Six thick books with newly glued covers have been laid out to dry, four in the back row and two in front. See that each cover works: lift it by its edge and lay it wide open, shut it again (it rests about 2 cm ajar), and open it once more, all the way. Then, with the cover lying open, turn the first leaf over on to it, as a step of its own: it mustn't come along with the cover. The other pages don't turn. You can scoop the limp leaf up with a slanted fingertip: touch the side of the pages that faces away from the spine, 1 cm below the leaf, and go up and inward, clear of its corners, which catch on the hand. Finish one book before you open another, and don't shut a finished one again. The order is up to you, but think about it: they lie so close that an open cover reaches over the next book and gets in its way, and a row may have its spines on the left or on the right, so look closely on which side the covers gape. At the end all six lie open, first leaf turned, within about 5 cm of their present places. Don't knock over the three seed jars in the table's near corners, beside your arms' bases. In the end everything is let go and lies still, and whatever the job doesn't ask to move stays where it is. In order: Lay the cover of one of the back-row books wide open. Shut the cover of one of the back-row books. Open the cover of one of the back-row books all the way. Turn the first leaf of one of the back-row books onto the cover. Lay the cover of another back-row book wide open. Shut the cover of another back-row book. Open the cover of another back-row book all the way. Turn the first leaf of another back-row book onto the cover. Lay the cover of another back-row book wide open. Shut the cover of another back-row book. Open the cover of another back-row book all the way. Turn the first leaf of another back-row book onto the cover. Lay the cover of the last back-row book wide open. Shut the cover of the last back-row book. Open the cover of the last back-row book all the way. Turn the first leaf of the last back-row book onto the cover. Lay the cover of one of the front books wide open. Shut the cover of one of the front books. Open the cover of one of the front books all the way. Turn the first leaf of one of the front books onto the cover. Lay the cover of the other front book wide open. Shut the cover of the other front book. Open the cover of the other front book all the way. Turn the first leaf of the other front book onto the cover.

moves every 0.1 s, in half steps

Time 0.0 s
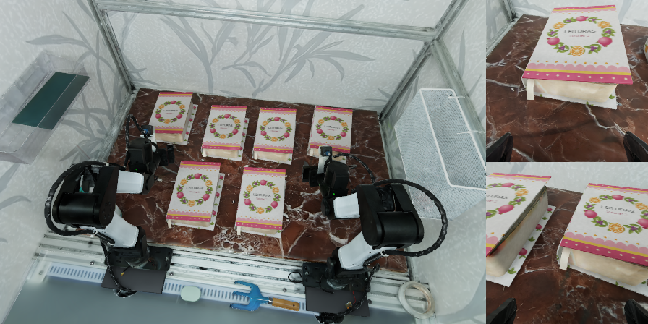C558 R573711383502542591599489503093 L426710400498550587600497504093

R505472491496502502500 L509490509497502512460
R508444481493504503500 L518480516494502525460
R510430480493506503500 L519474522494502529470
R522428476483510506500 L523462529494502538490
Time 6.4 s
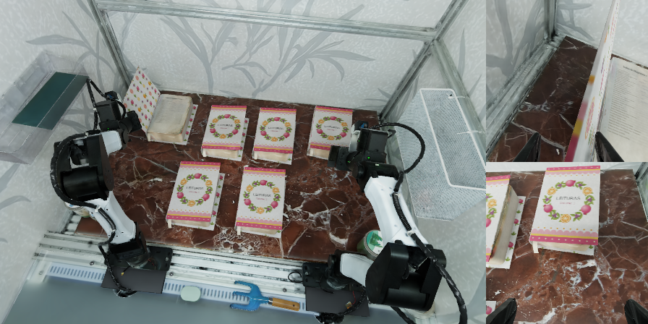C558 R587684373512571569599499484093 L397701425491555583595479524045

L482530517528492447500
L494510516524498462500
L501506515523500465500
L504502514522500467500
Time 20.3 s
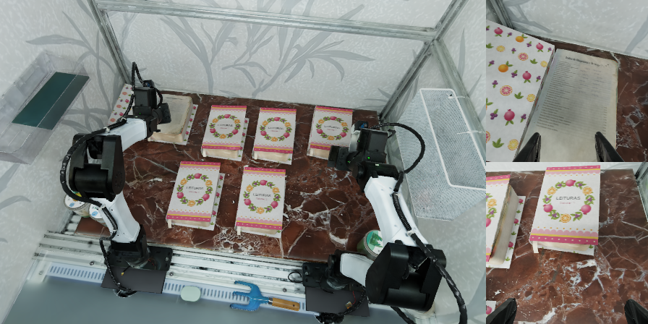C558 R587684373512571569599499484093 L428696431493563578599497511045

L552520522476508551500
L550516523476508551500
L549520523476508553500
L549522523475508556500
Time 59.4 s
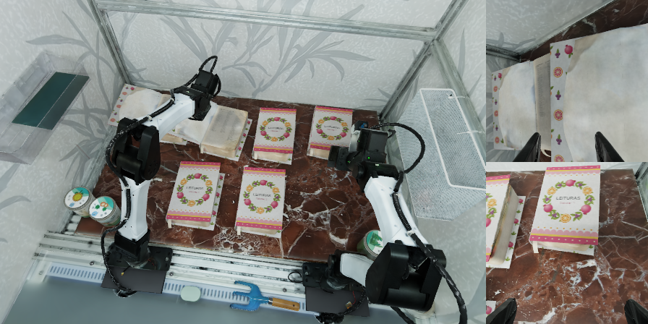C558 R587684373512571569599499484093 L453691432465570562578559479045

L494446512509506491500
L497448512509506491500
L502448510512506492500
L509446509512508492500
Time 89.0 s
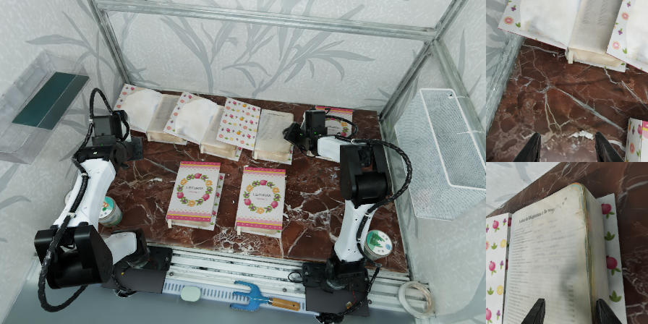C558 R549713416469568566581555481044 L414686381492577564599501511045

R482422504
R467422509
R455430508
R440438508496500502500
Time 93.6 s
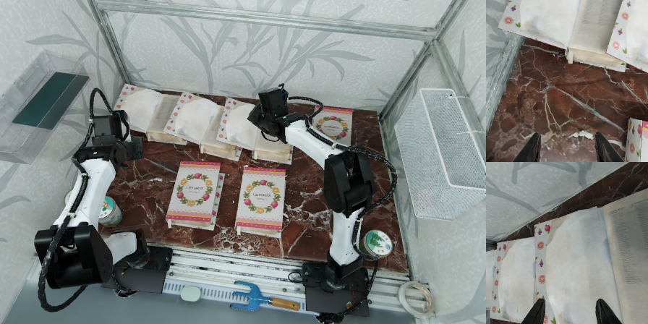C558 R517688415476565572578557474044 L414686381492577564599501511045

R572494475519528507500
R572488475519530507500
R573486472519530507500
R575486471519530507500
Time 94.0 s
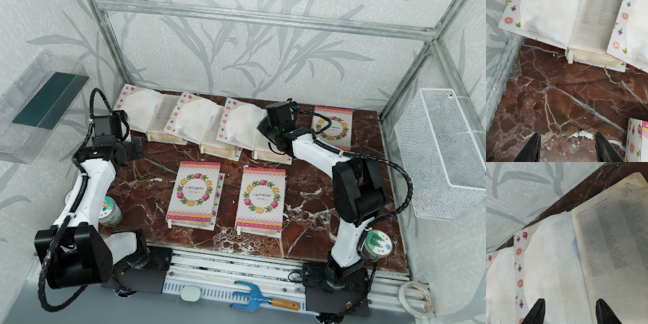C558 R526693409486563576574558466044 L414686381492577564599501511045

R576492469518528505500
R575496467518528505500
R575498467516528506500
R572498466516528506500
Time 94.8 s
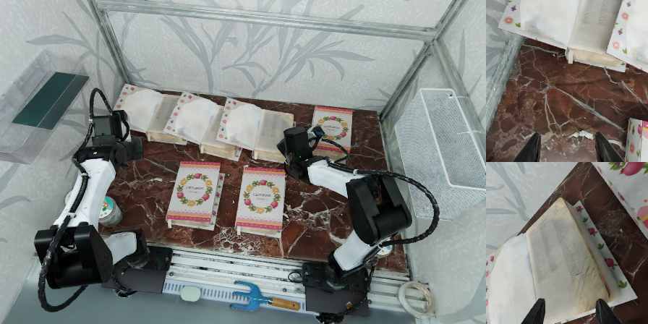C558 R547701396504559581564560453044 L414686381492577564599501511045

R576504464515524504500
R577504466515524504500
R577504466515522504500
R575506467515522504500
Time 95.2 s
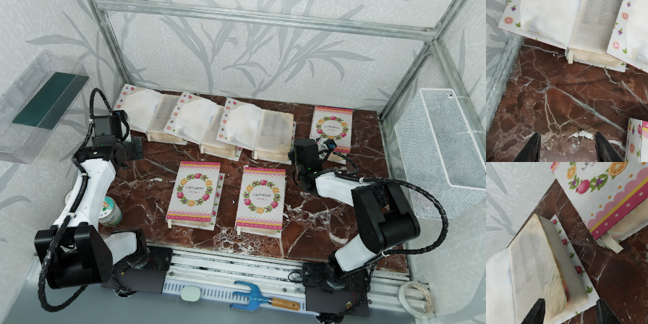C558 R558705390512557581559562448044 L414686381492577564599501511045

R576506469515520504500
R576506469515518504500
R577506470515516504500
R575506471517514503500
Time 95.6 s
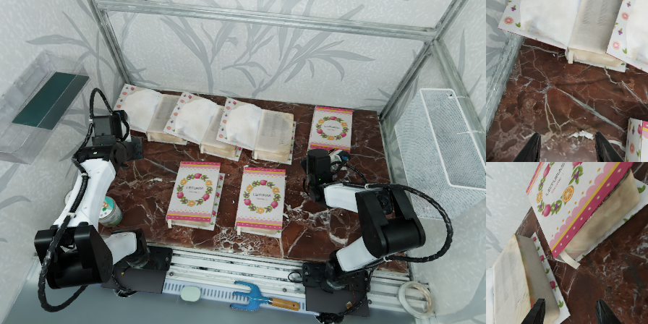C558 R570710384520555581552564444044 L414686381492577564599501511045

R571504477516510501500
R568502481516506501500
R569496487518500500500
R569496492518496500500
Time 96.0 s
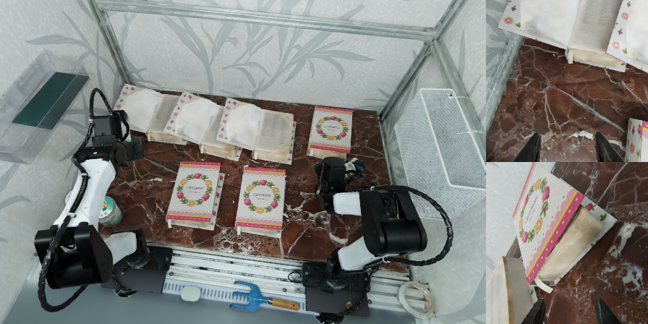C558 R583712381526551582546568443044 L414686381492577564599501511045

R566496500519490498500
R563496508517486499500
R557492517518478496500
R552484526520472495500
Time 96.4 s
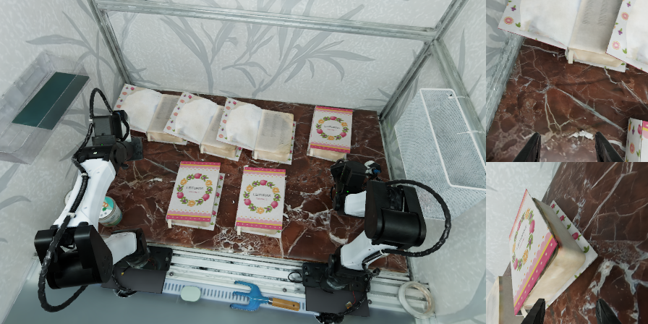C558 R597714381526547585546571447044 L414686381492577564599501511045

R542474542521464492500
R538462557523460492500
R527452567526456490500
R517458560523458492500
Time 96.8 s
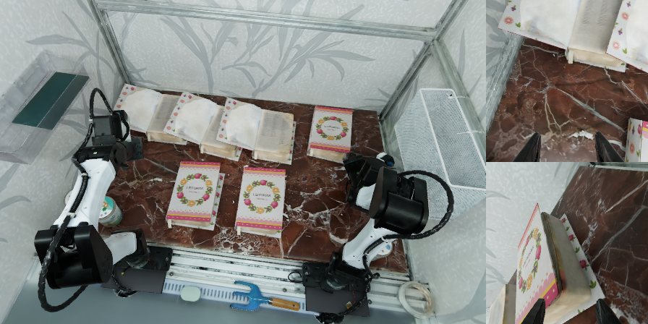C558 R607710390516539591552575459044 L414686381492577564599501511045

R503470543516462492500
R492480535511472495500
R486488531506480495500
R487496528505488496500
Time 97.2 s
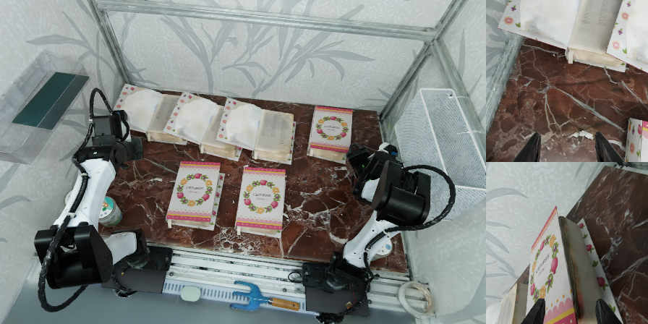C558 R608707396507534594557576469044 L414686381492577564599501511045

R491500524503492496500
R490502520501494497500
R492500515501494497500
R489502510501494497500
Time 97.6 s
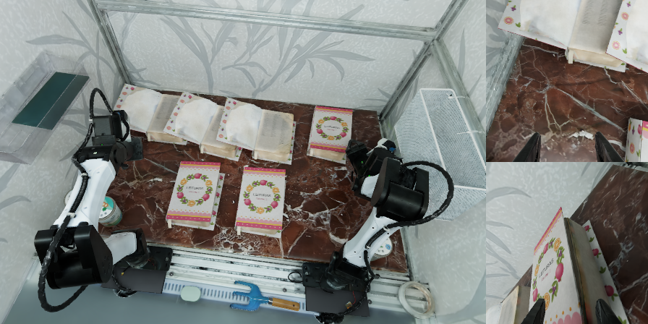C558 R608707400505533594558576471044 L414686381492577564599501511045

R484506503499492498500
R478510501497492499500
R482508500499492498500
R487506500
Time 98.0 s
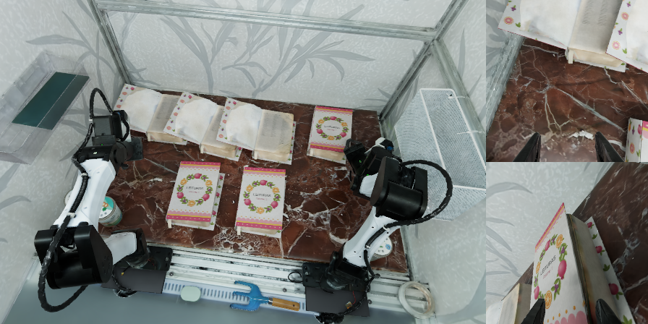C558 R606707400504533594559576471044 L414686381492577564599501511045

R492504497
R492504497
R495502498
R495504498
R493502499
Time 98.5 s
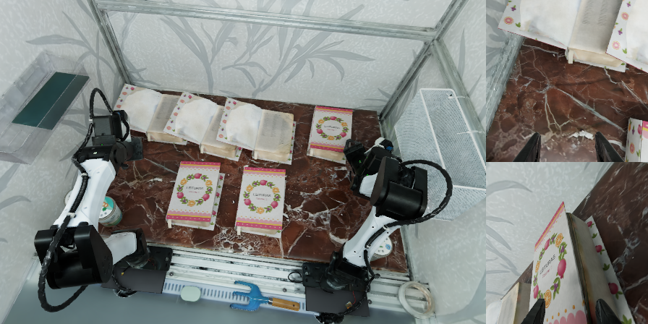C558 R606708400503534594559575471044 L414686381492577564599501511045

R495502498
R496500497
hold
hold
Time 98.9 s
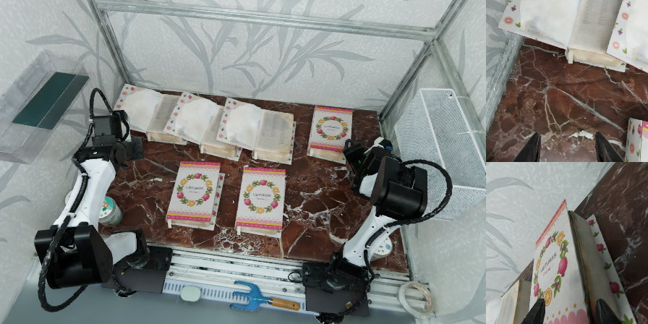C558 R605708401502533594560575472044 L414686381492577564599501511045

hold
hold
R501504497
R501502497
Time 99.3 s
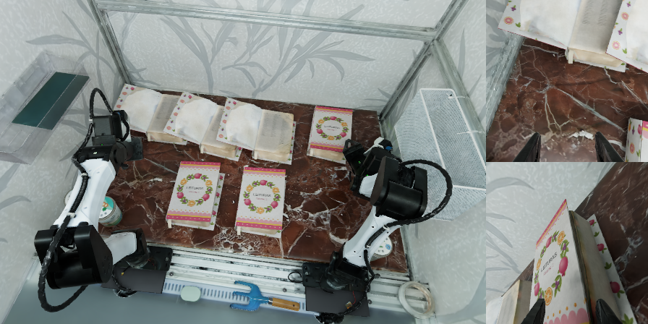C558 R605708400502533594560575473044 L414686381492577564599501511045

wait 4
R497502499
R496506500498500501500
R481506502498498501500
R468504508498494501500
R472484507498492501500
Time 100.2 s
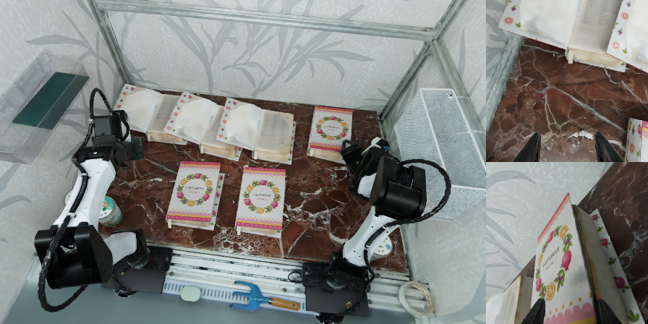C558 R602708401499534594561575474044 L414686381492577564599501511045

R484464503
R484450503492492488500
R475430507490486474500
R464420513488484461500
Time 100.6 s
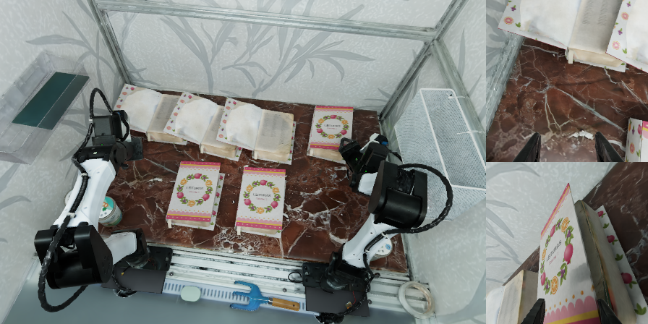C558 R599703401498538593566570473044 L414686381492577564599501511045

R455422512484484457500
R449434509480486454500
R450444506476488454500
R447452505475490452500
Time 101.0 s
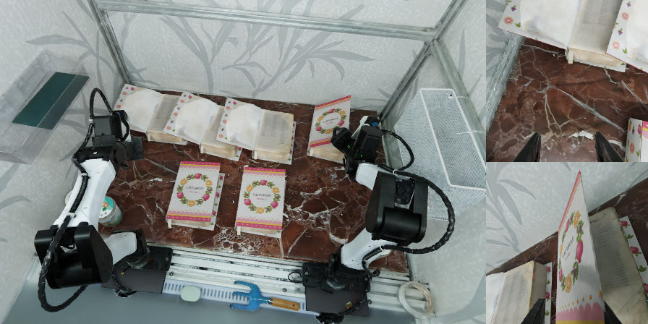C558 R590693404498544590582552476044 L414686381492577564599501511045

R448456502476492449500
R447462501478494449500
R451464499479494446500
R456468501479496446500
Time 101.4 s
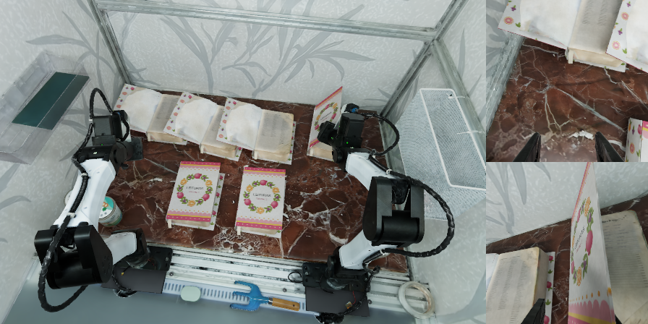C558 R578689406502553585594529480044 L414686381492577564599501511045

R461470501481498445500
R464478504481498445500
R467490505480500443500
R469504506477500442500
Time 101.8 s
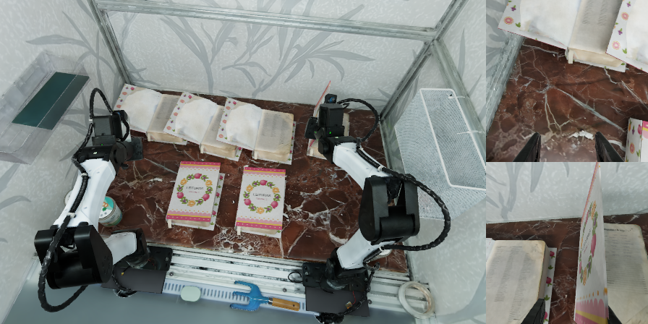C558 R568686408511557581599503484044 L414686381492577564599501511045

R471508505477502442500
R472510507477502442500
R473510508479502441500
R473514508479504441500
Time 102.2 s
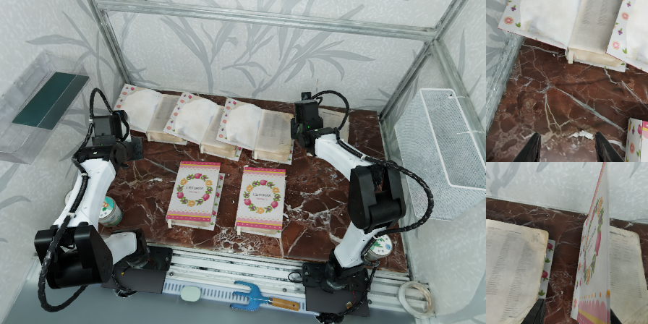C558 R559689410524560576596475490044 L414686381492577564599501511045

R472516507479504441500
R470522507479506441500
R469524506479508441500
R473530504479510441500
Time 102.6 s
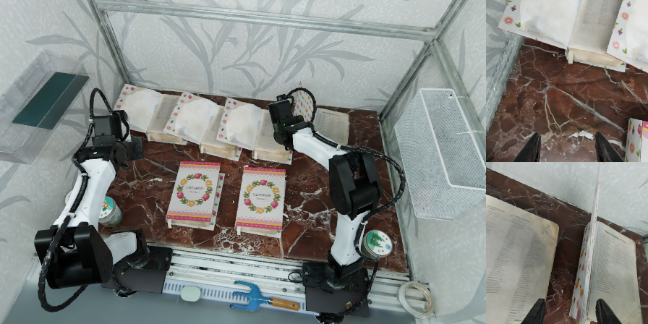C558 R550695413538560571587450496044 L414686381492577564599501511045

R477532502479510441500
R494518496485510454500
R502512495489512459500
R505506496490512460500
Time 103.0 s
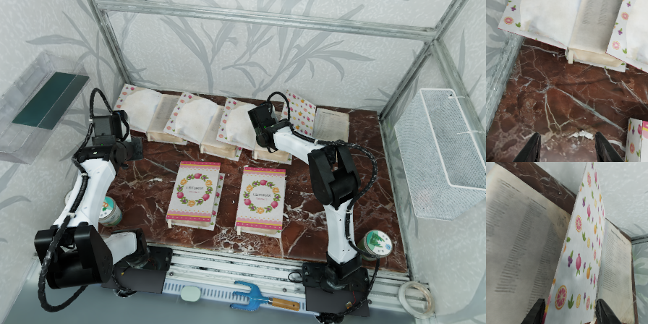C558 R545702414550557566575434501044 L414686381492577564599501511045

R498506501491512462500
R501506497494512468500
R503504492493510470500
R506498490496510473500
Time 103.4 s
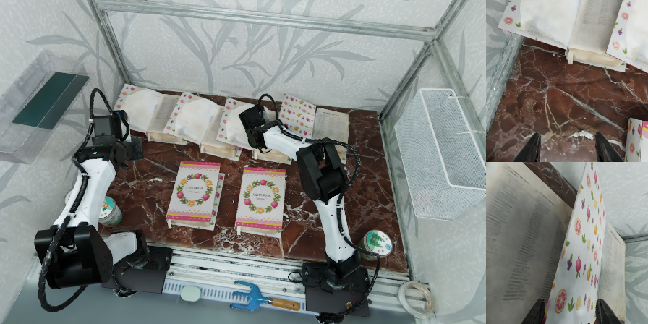C558 R543706415558553562566425503044 L414686381492577564599501511045

R506496495498510477500
R506496495499510478500
R505498496499510478500
R502498495499510478500
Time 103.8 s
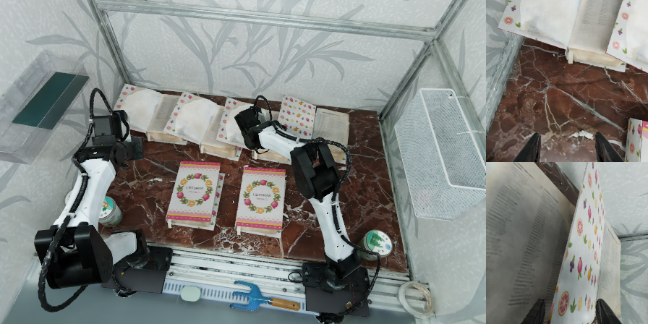C558 R542708415562550560561421503044 L414686381492577564599501511045

R502496495498508481500
R505492491499508485500
R509488491500506487500
R510484493502506490500
